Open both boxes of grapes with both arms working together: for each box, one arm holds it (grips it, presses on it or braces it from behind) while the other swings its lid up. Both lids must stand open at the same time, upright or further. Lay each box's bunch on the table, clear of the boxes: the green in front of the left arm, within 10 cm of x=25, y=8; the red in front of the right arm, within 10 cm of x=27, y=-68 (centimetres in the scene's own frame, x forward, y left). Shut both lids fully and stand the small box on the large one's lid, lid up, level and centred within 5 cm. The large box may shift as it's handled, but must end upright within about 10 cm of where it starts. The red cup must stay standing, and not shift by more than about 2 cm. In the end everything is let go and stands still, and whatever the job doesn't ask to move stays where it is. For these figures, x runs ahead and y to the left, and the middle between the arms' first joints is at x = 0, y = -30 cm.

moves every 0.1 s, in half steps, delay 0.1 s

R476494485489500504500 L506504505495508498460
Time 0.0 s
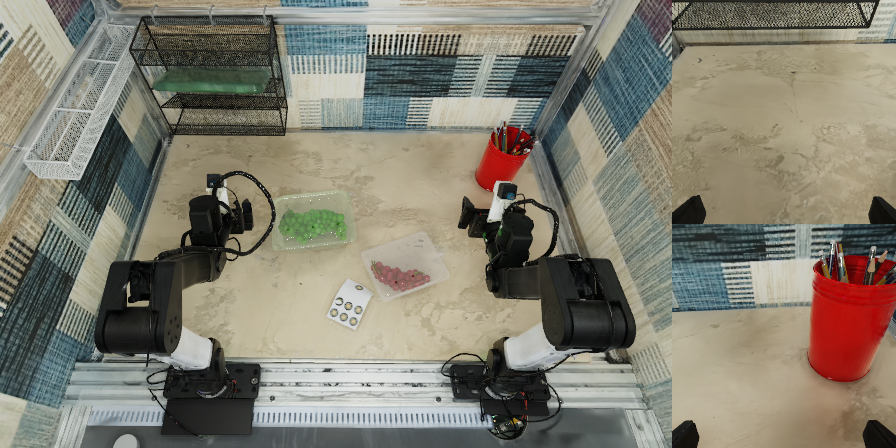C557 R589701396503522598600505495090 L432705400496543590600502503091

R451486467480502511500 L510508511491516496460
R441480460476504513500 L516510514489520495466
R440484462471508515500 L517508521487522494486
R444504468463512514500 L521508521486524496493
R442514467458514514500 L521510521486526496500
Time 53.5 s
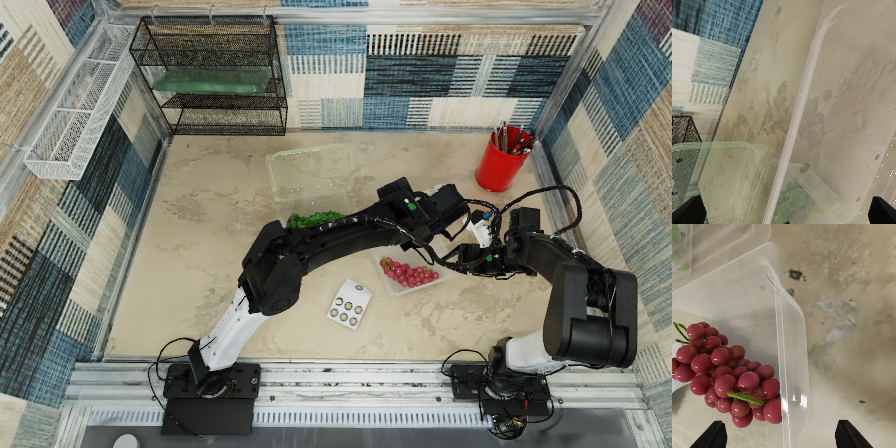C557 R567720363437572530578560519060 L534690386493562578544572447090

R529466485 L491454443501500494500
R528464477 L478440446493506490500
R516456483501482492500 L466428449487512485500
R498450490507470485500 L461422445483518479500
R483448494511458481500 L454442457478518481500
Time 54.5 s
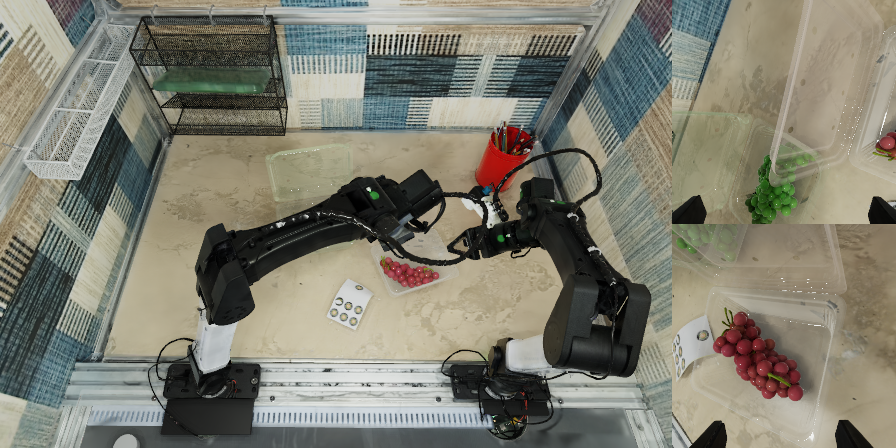C557 R566701365438575524575545549060 L523679374508577564547554430090

R487498485509470475500 L448514503471512496500
R486502487510472474500 L451512502472514494500
R479502488512468473500 L447516505470514493500
R481502489511474476500 L456514495476512496500
R478500490513472475500 L446516504473510497500
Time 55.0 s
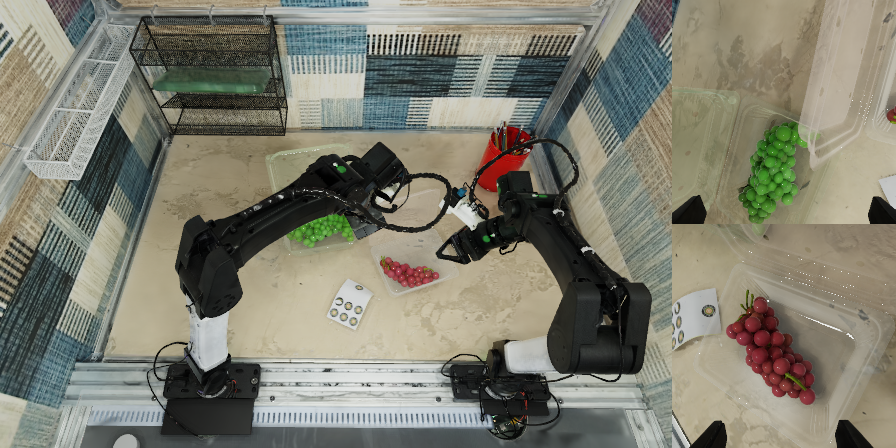C557 R559700362442580516566534567060 L511684381511587548546538420090

R475504491515470472500 L443520500471512496500
R463504490518462471500 L436530502467516491500
R460504491520460470500 L427538506465516491500
R480502500518474475500 L451528493473516492500
R485502504518476475500 L465528486476518489500
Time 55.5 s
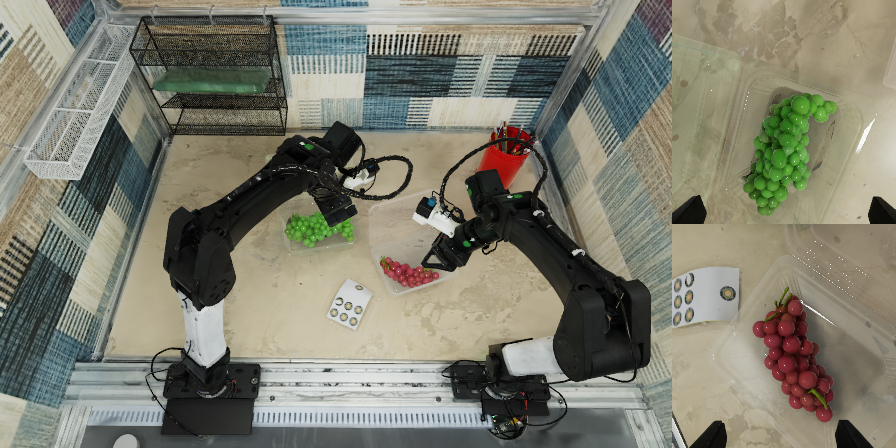C557 R549701358448585510551522583060 L497690387514593533547523415090

R486502507517478477500 L474534479478520490500
R481502507517476477500 L471540482477520487500
R490504508515484482500 L476526489484514491500
R495508511513488482500 L484520491487512490500
R498508510510488483500 L492520488489512491500
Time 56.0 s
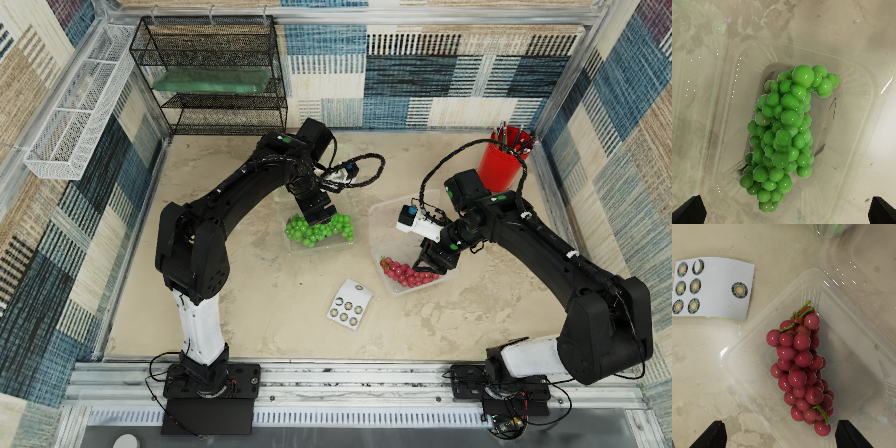C557 R544700357453588509541512590060 L489695388519596521543511410090

R494508508510486483500 L493524486487512490500
R495506511509488484500 L489526486486510492500
R496506509508490486500 L490524489488508492500
R498506510508492486500 L492526488487508494500
R498506510508492486500 L495528487487508494500
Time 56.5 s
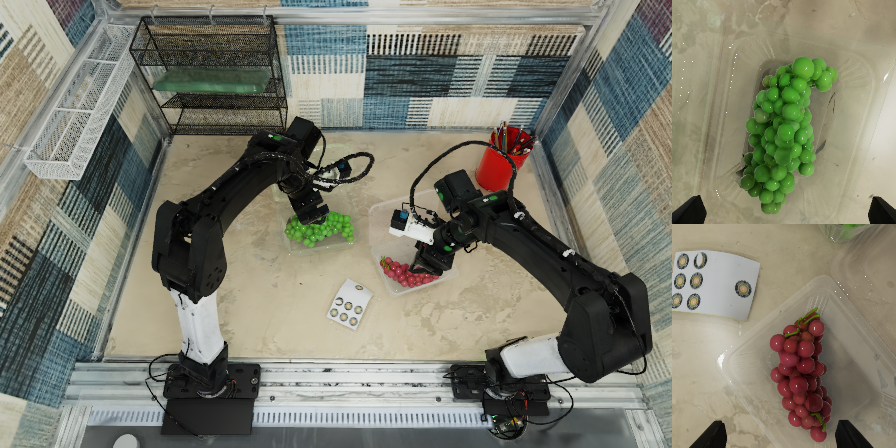C557 R541701356456589509534507594060 L486697389525595517540506408090

R497506512508492486500 L493530486487508494500
R499506513508492488500 L496528485486508496500
R503506512507496490500 L499524484488506497500
R505506513507498490500 L503520484490506498500
R506506511505498489500 L503516484490504498500
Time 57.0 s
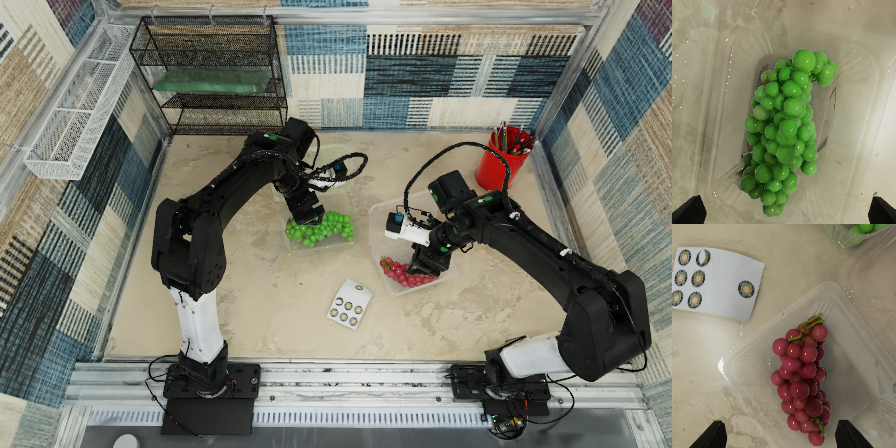C557 R540701356458590510531504595060 L485699389526595514538504407090

R506506511504498491500 L503516484490504498500
R506506511504498491500 L503516484490504498500
R505504509503498493500 L500516485492502499500
R504502506 L499512487494502499500
L500508491
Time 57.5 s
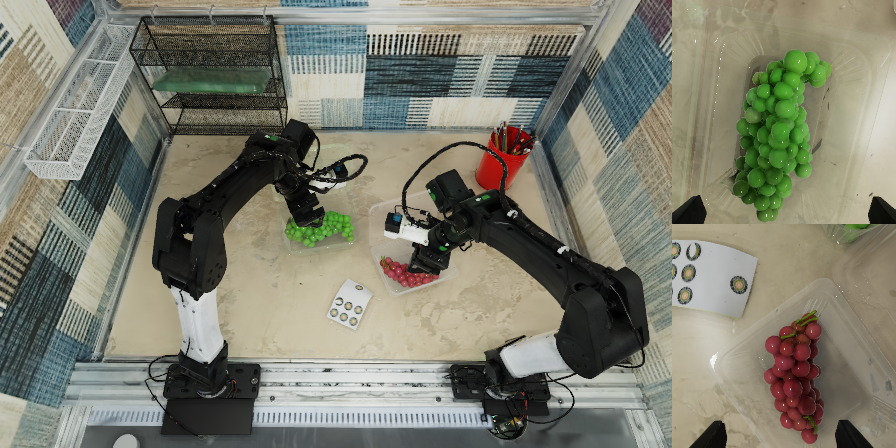C557 R541702357461591511530502595060 L485700388528595511536501407090

hold
hold
hold
hold
R496518500495494487500 L502524510500504500495
R493538506493486473500 L506548520500506500495
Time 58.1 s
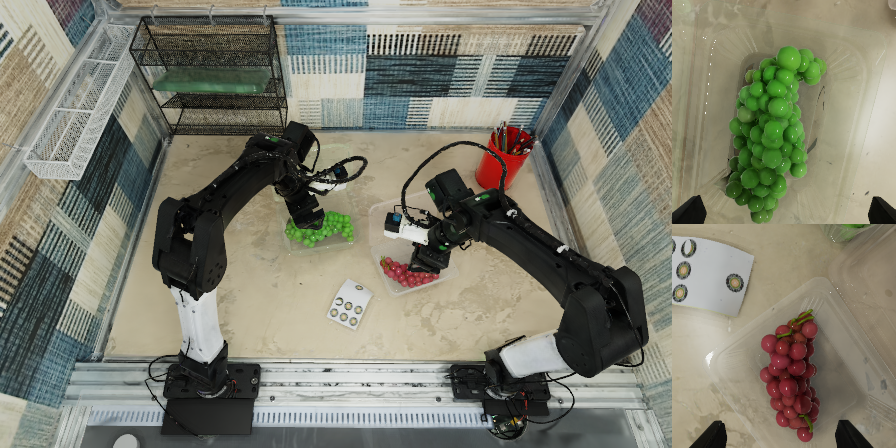C557 R541702358462592511529500596060 L485701387528595510536499407089

R492554507490480460500 L511570529500510500500
R499562506490478454500 L513578534502510501500
R507562503491480456500 L515568531505508498500
R513560501494484460500 L512554527508506497500
R516560499495490472500 L510542522509502495500
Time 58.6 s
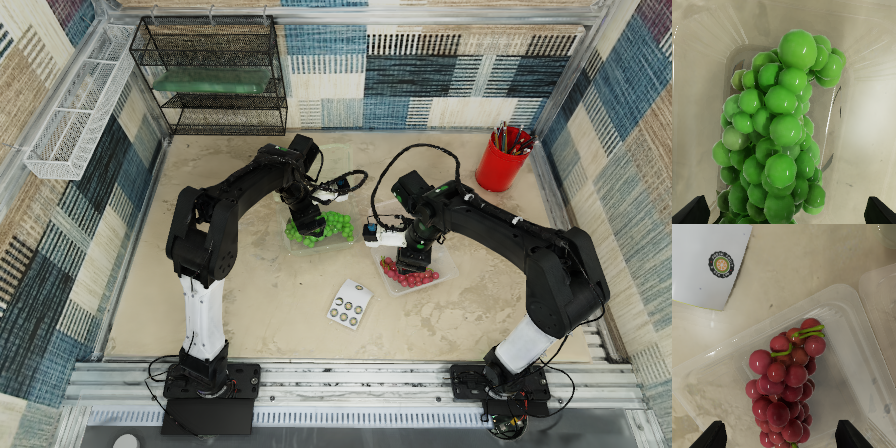C557 R536712361482598503516500599060 L486715389526596505531496405086

R517554497497496483500 L509534519509502495500
R514548498500498491500 L508530517508500497500
R511538494 L508518517506500496500
R512538492 L507516514506500496500
R510536492 L506516511
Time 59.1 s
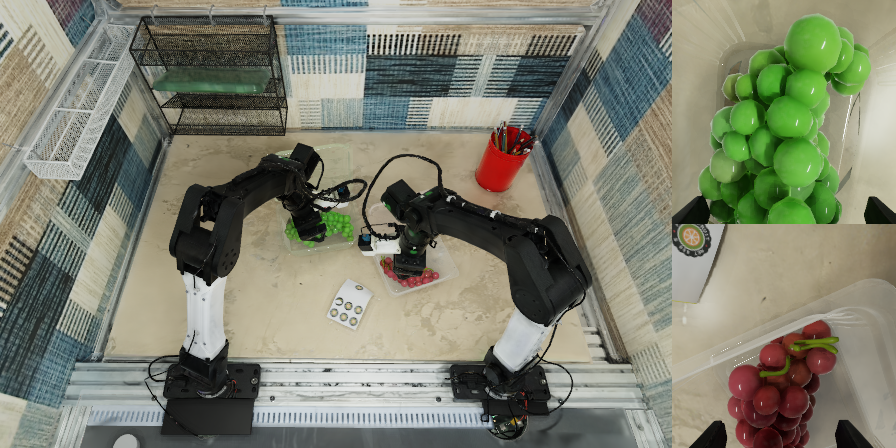C557 R537720362490599502513499599060 L487722391528596506531498405086

R512536488 L505518509
R512536488495502496500 L505516509
R510534487 L505514509
R510534487 L505514509
R513534486495502496500 L503514508
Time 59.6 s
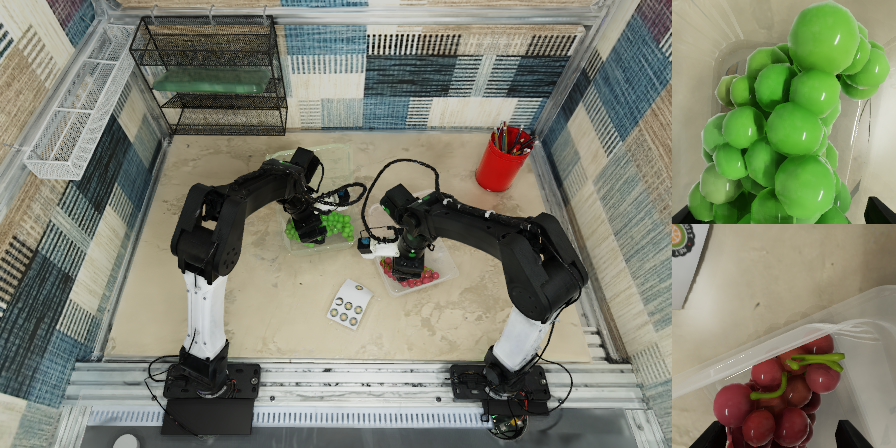C557 R537724362490599503512498599060 L487725391528596507531498405086

R513530486495502496500 L503510508
R513524486495502496500 L503506508
R511518485495502496500 L503502508
R513516486495502496500 L503502508
R514516484494502495500 L504502506
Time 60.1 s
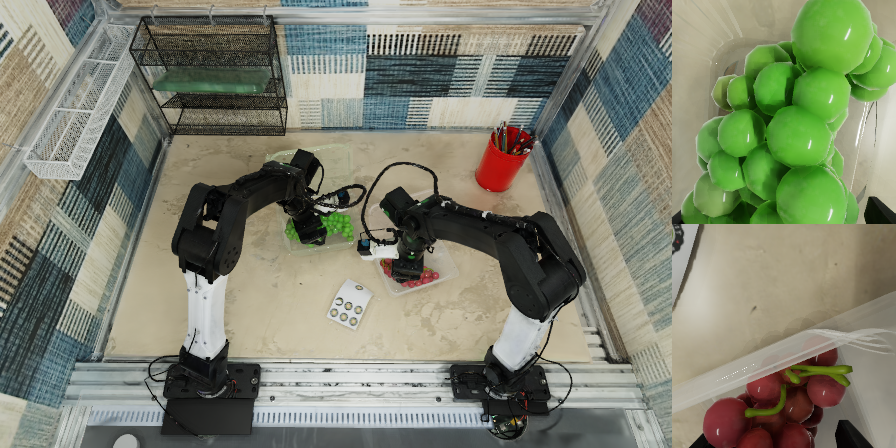C557 R537726362490599503512498599060 L487726391528596507530498405086

R510514487495500498500 L504502506
R508508493 L502502505
R504504495
hold
hold
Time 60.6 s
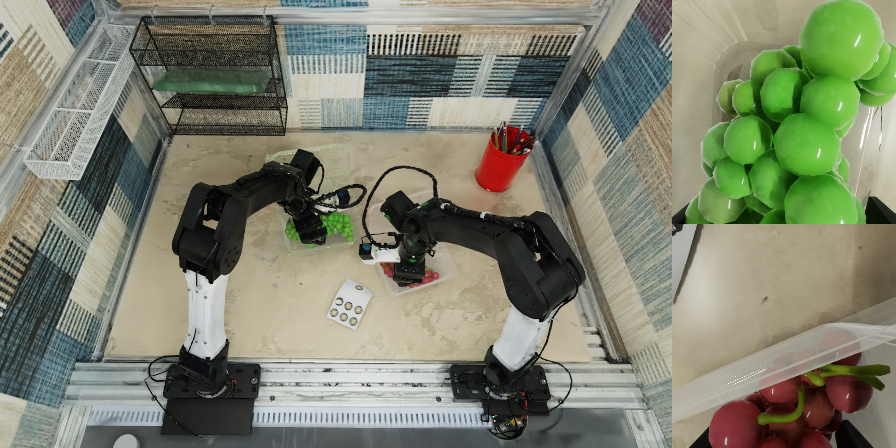C557 R538728360491600501512500599060 L487727392529595508530499405086

R501500498498500499494 L500500500500500500494
R501500498498500499494 L500500500500500500494
R501500498500500500488 L500500500500500500488
R501500498500500500488 L500500500499500502488
R501498498500500500488 L500500500500500500488
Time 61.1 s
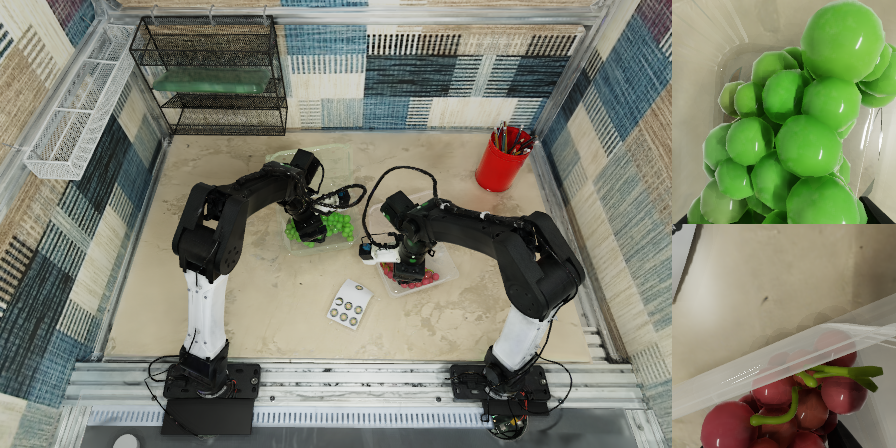C557 R538728360491600501512500599049 L487727392529595508531499405074

R501498498500500500488 L501500498499500502488
R501500498500500500494 L501500498499500502488
R501500498500500500494 L501500498499500502488
R500498500500500500494 L501500498499500502494
R501498498500500500504 L501500498499500502494
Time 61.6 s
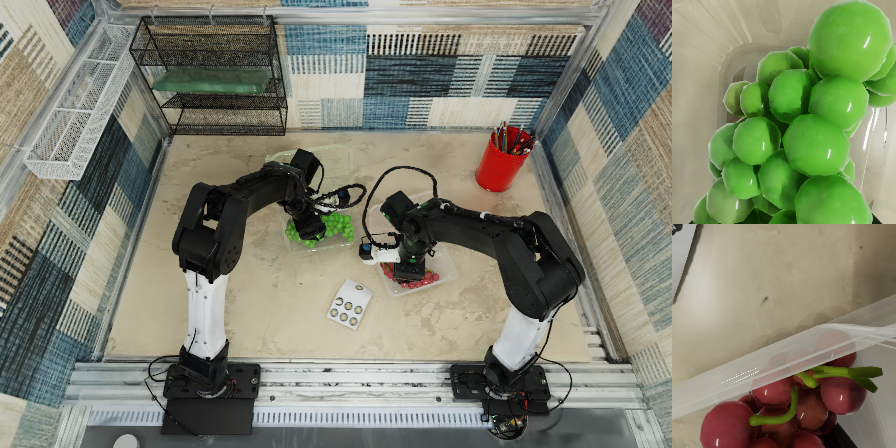C557 R538728360491600501512500599047 L487727392529595509531499405065

L498500499499500502494
L497500501500500500504
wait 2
R500480500 L502480501
R500460500 L502460501
R502424496 L502424501
R501388498 L502392505
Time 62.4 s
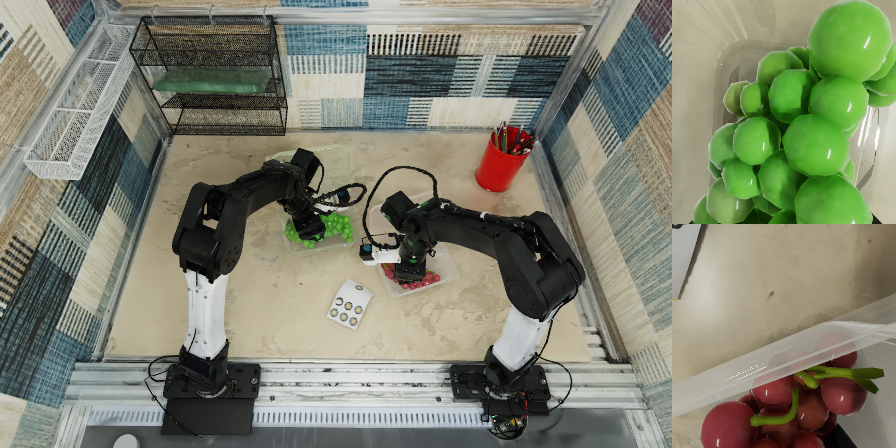C557 R539727359493600499512502599047 L487725391528596506531497405065

R497362503505502504500 L501366507505500498500
R499356497 L499352502507500499500
R502402490 L496384494505500498500
R505446485 L492420488
R505478485 L491450485
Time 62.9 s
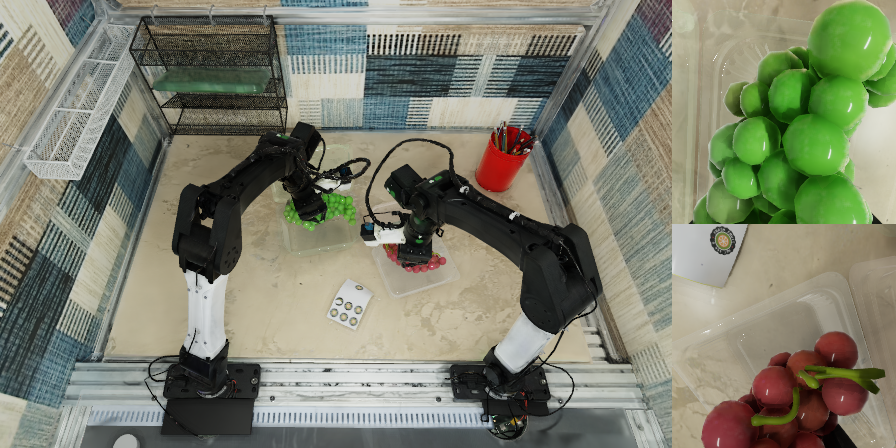C557 R538707360491600502512499599047 L488709394528596506531497405065

R501484494 L495460491505500498500
R496484500 L497458501511500496500
R491484505 L500458504513500495500
R490484507 L501460507513500495500
R490484507505500504500 L502468505511500496500
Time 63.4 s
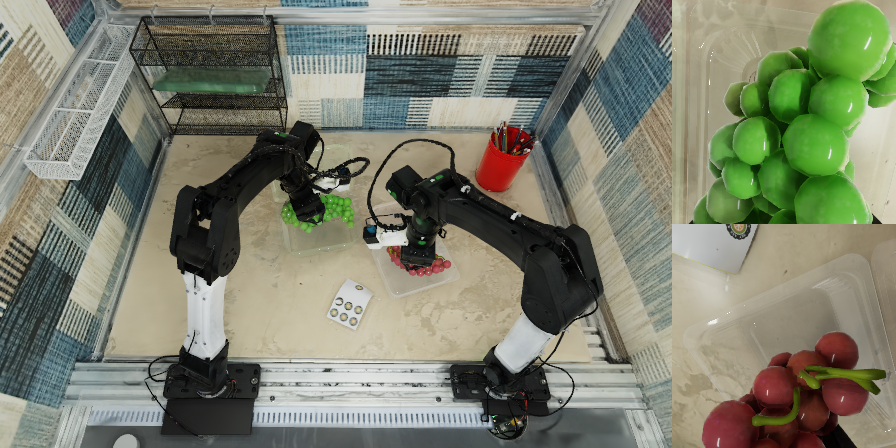C557 R540706358493600499513502599046 L487706392527596505531496405065

R494490504 L502486505505500498500
R496494500 L502502505
R498496499 L500506504
L500506504
L502506505
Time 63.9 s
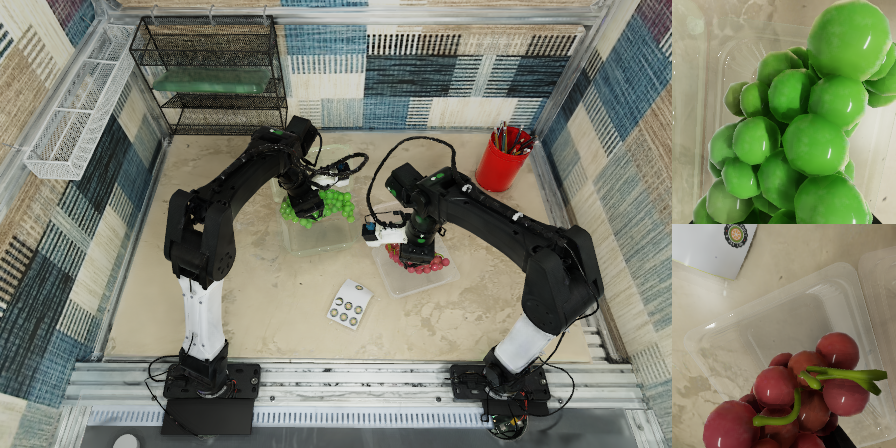C557 R539704359492600500513501599046 L487702392528596508531499405065

L501506503
L501506503
L501506503
L501506503
L502506501
L500508500
L500508500
L500508500
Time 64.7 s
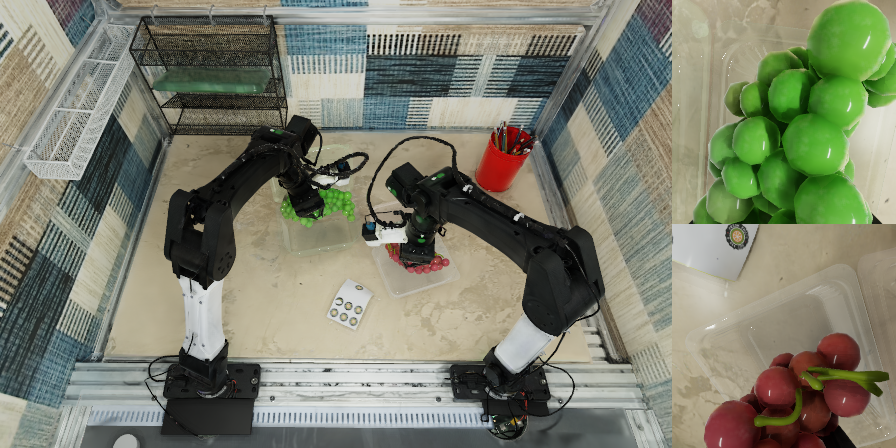C557 R539704359491600501513501599046 L487702392529595509530500405065

L500504500
hold
hold
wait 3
R530500502 L473500488500496496500
R559500505 L449500477499492493500
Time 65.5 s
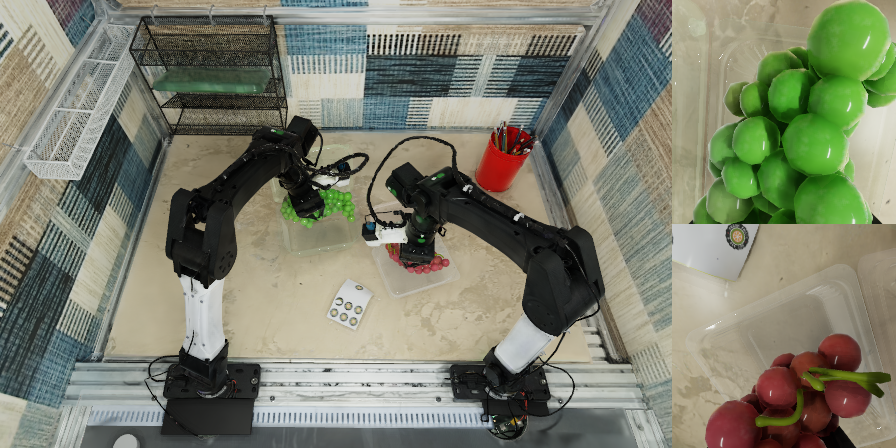C557 R539704359491600500513501599046 L487703393528596508530499405065

R585502506 L427498462499490488500
R573506503 L443482470503492488500
R572510497497494497500 L451470471507496484500
R575514495495492498500 L454472470508496482500
R588514494495494498500 L443482456503496479500
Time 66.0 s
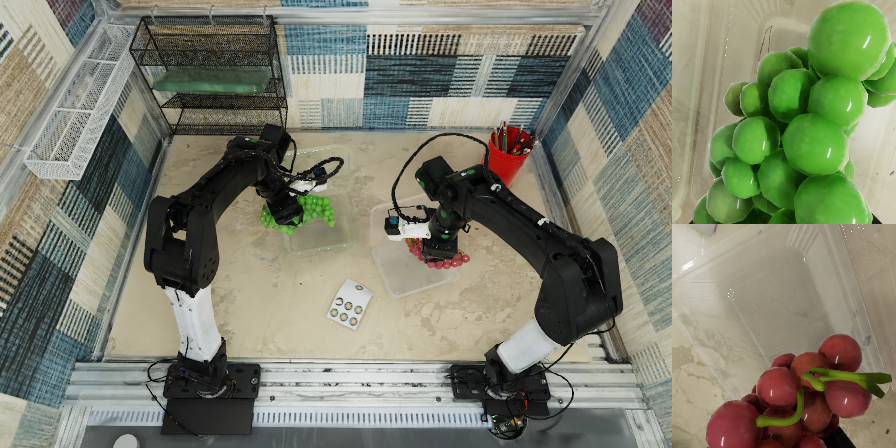C557 R551703361490599503515498599046 L474705389529595509537497407065

R572512496495496498500 L452486465501496483500
R570512492495492498500 L455486469503496484500
R572516491495490498500 L455488464504498482500
R588520490492492499500 L447492452502496481500
R569516489492494499500 L458490461501498483500
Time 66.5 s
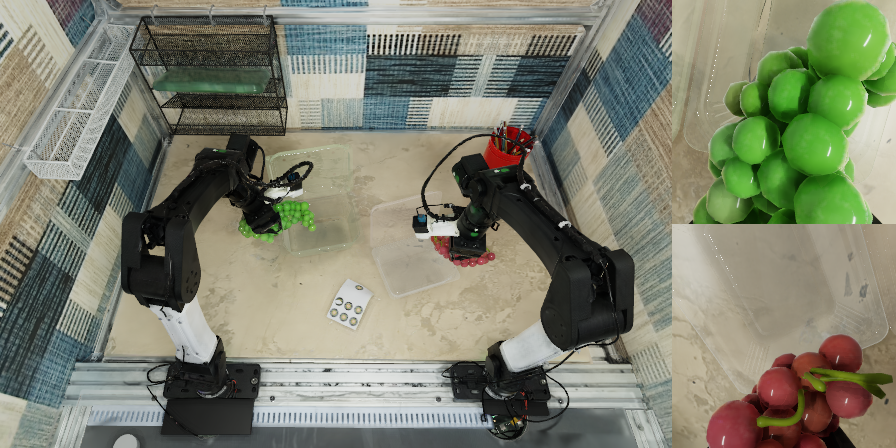C557 R567703363491599504516498599045 L461705383535593511542495409065

R566518490494492499500 L461494465505498485500
R569520488494490499500 L461502460504498486500
R585524488494492499500 L451510449502496486500
R566520490494494499500 L463502461503498488500
R561522492494490499500 L465506466507498490500
